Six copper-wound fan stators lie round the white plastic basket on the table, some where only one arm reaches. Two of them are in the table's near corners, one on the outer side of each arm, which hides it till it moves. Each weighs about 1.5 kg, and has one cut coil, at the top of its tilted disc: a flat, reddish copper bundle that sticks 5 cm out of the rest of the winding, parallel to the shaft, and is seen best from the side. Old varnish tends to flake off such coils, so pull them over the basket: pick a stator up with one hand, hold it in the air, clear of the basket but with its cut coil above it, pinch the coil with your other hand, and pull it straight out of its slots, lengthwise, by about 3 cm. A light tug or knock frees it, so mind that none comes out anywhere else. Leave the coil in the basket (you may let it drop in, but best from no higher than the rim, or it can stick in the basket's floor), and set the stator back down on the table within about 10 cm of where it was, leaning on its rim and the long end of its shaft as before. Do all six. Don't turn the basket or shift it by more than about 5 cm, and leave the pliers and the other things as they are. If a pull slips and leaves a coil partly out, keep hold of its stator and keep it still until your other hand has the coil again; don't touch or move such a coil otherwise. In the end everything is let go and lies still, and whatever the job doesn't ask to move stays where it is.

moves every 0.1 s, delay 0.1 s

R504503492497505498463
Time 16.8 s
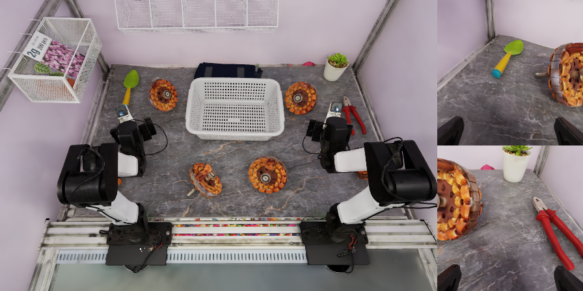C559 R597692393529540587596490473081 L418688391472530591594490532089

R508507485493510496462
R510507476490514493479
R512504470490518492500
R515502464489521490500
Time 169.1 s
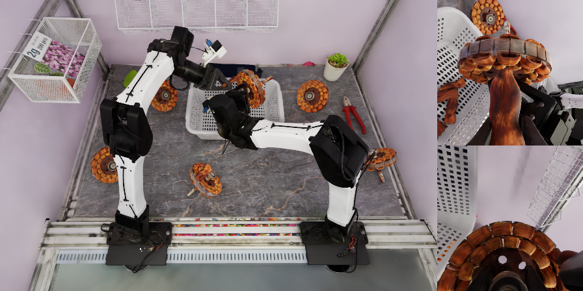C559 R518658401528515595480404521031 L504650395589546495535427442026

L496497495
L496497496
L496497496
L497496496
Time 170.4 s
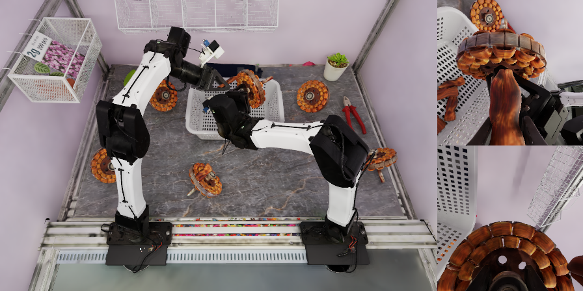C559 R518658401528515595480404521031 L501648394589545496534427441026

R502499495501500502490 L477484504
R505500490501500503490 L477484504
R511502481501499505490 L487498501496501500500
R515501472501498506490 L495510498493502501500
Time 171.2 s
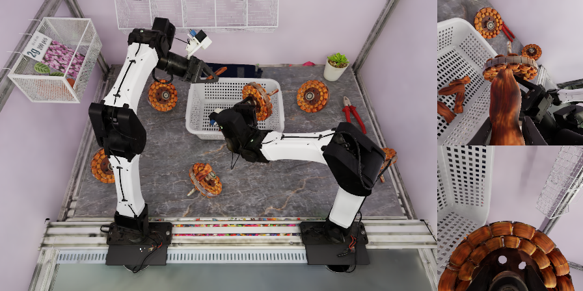C559 R524660389523516596488403520031 L494641395589545498534429439026

R513493463503497511490 L505521507498500502500
R516501457501497509490 L505522509501500502500
R515504455501496510490 L507526509
R515504455502496511490 L509531509502500503500
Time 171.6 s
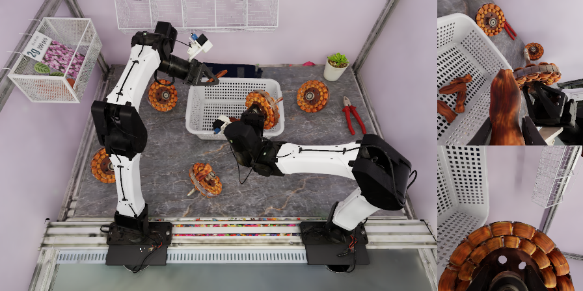C559 R526657375514516598501401516031 L495647397589545497534428440026

R516507455502497511490 L510534508502500504500
R518512456502498511490 L510538509502499504500
R519517457501498510490 L510542510503499505500
R520520460501498509490 L509543510503498505500
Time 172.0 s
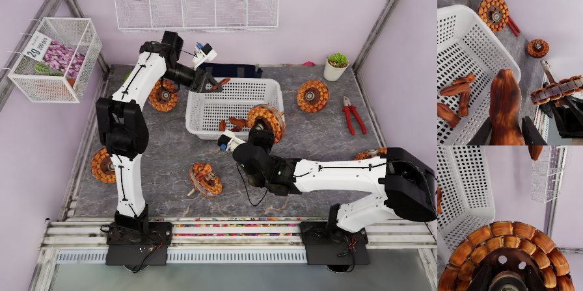C559 R528658362505515599515402514031 L497657397589546495534428440026

R521524463501498508490 L510544510503498506500
R522526466502498508490 L510547509502498506500
R523527469502499507490 L510547509502498506500
R522532474501499508490 L510551508501497506500
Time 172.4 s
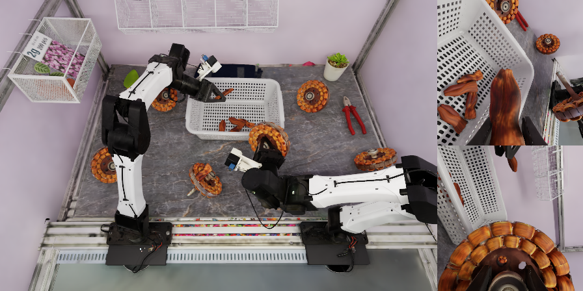C559 R530664350494516599529406517031 L500669397587549495536430438026

R520536479500500510490 L510553507500497506500
R520534485500501508490 L508546507500497505500
R517538490498501509490 L507543506500497505500
R513542493496500512490 L506543505500497505500
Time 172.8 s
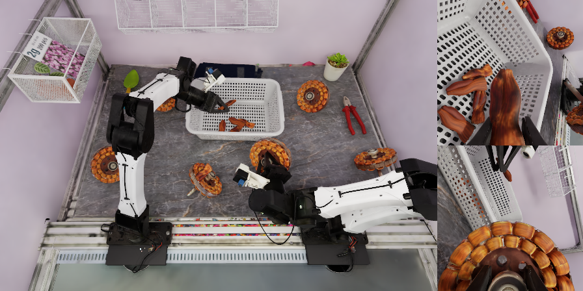C559 R533674344486518597544413522031 L503683397586551495538430440026

R508543494494499513490 L506540502499498505500
R503545494492497512490 L505538500498498505500
R500540495491496509490 L503527500499498505535
R499535495492496507490 L501518501499498504535
